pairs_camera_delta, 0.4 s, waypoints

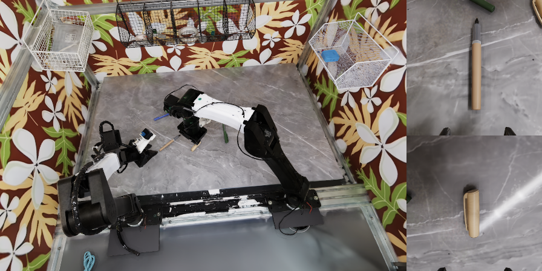R -42 18 889, 2 52 86, 78 53 -33, 42. L -218 62 904, 55 -11 83, 69 62 -37, 37. Camera 857, -2 -51 -86

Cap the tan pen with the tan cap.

R: position x=+9 y=+10 z=+43 rotation rx=+0.1 ry=-0.1 rz=+0.0 grip=+1 | L: position x=+31 y=-21 z=+21 rotation rx=-0.1 ry=+0.6 rz=+0.1 grip=+1
